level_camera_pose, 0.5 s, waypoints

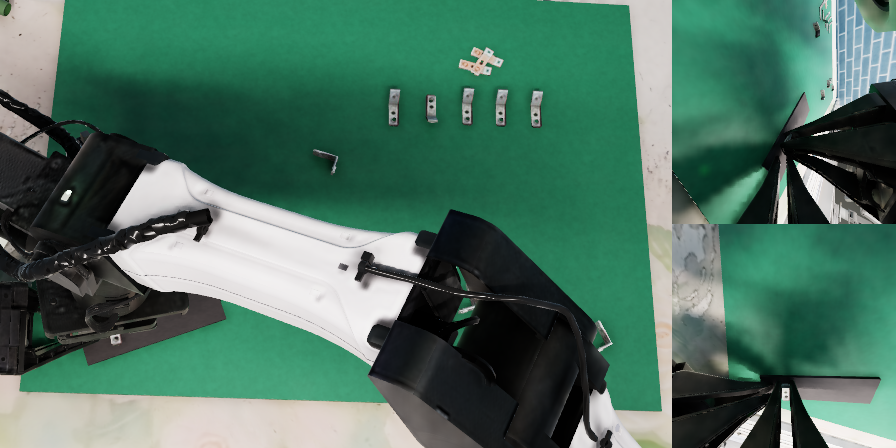R -118 831 206, -11 99 -3, 97 11 23, 7. L -142 835 192, 85 52 11, 53 -83 -16, 6. Camera 854, 7 94 32, 100 -7 0
R471708302489599497597511523007 L465709298585552511553417484006

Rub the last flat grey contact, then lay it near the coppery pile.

R485708307492600496597509522000 L462714295580560509561421491007
